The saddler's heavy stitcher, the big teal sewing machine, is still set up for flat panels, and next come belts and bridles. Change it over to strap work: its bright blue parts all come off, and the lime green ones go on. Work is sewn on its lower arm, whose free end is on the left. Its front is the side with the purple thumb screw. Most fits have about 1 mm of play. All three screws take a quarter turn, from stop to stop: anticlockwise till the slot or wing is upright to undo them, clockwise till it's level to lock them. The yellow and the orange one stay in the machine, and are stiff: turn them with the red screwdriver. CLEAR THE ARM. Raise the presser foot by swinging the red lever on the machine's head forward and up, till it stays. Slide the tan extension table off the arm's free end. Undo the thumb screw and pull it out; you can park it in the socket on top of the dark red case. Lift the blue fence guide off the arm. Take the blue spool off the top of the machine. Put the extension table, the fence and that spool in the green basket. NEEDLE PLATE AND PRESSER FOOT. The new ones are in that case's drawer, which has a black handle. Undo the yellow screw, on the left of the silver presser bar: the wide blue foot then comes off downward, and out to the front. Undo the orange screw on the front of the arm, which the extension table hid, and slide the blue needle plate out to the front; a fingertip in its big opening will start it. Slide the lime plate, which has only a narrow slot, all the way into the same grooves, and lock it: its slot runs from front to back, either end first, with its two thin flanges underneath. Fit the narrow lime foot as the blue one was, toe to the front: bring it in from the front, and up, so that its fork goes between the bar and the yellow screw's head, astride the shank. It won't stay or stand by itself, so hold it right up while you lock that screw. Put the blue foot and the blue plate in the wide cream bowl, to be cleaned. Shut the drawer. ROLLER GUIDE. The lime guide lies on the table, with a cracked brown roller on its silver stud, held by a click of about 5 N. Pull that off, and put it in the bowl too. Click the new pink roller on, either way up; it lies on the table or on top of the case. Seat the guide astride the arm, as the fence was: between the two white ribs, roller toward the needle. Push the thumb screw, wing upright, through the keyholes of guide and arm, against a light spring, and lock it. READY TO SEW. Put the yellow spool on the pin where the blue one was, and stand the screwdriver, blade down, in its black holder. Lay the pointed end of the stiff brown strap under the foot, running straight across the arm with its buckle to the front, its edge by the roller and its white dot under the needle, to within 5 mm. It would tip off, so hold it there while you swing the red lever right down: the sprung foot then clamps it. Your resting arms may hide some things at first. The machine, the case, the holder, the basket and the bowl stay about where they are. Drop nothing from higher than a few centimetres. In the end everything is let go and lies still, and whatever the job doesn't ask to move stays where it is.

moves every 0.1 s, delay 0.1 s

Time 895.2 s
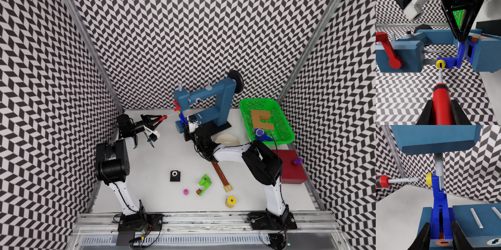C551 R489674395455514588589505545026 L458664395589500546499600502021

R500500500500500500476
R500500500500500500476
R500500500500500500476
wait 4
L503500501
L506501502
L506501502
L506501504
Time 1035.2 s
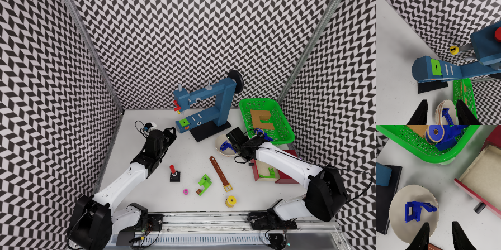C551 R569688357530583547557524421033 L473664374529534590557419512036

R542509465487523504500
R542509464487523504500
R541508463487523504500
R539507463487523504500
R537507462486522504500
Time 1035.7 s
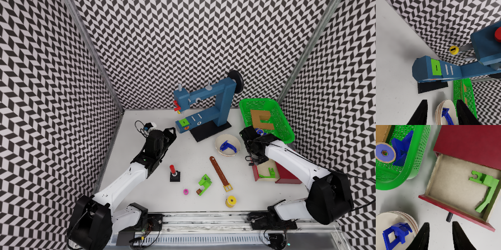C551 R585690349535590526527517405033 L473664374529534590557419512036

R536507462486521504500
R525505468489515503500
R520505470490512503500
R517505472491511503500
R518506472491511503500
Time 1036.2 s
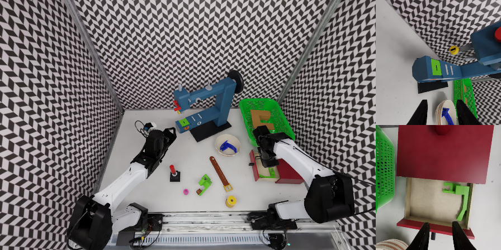C551 R595693342534594510505509400033 L473664374529534590557419512036

R513504476492508501500
R508506480494504501500
R505508484495501500500
R506509485495501500500
R506508489497501500500
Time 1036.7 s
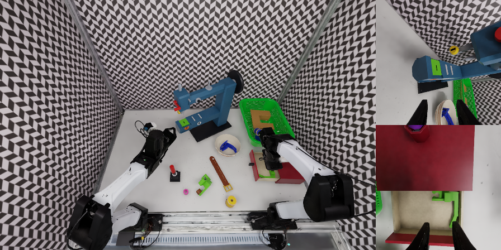C551 R599696337533594503497504400033 L473664374529534590557419512036

R506507491
R505508490497500500500
R505508490497499500500
R504506491496499500500
R503504491496498500500
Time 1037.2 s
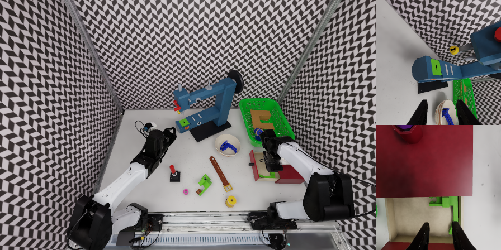C551 R601699337533595502494505400033 L473664374529534590557419512036

R502501492496498499500
R502501491496498499500
R502501490496498499500
R502502490496498499500
R502501491496498499500
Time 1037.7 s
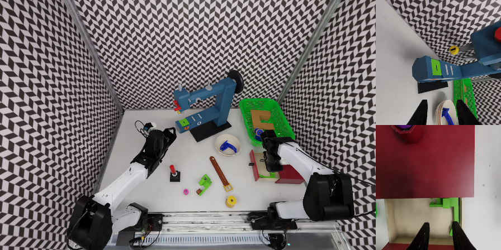C551 R601699337532595502495504400033 L473664374529534590557419512036

R502500493497499499500
R502498495
R502498496
R501498498
hold
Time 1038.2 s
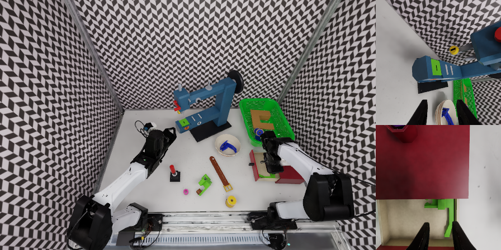C551 R601700335533595500496501400033 L473664374529534590557419512036

hold
hold
hold
R502507501
R503512501
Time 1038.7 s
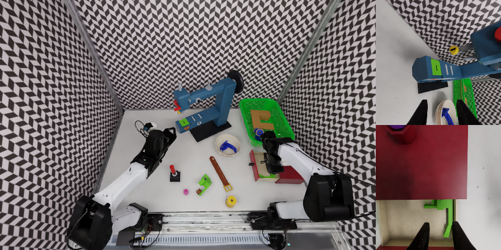C551 R601699335533594500496501400033 L473664374529534590557419512036

R504516501
R503512504
R503510506
R503510506
R503512505502500500500
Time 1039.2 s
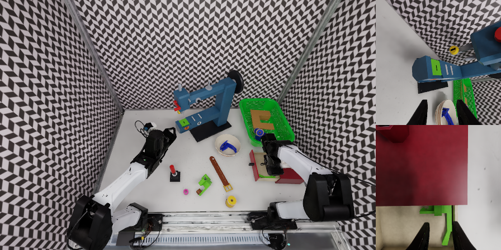C551 R603703334533594500495501400033 L473664374529534590557419512036

R503513504
R503513505
R503511506
R503509506
R501506505
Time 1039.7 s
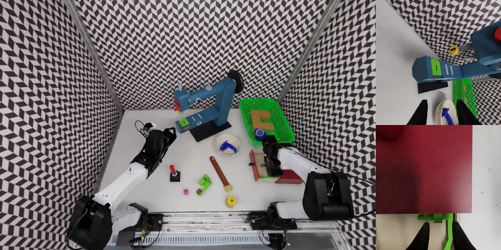C551 R604706334533594500495502400033 L473664374529534590557419512036

R501505504
R500505503
R500505503
R500504502
R500502501
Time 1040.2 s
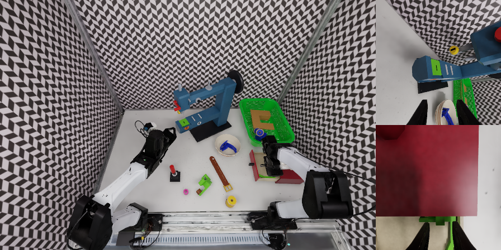C551 R604708335533594501495503400033 L473664374529534590557419512036

hold
hold
R501503500
R502506500
R503508499
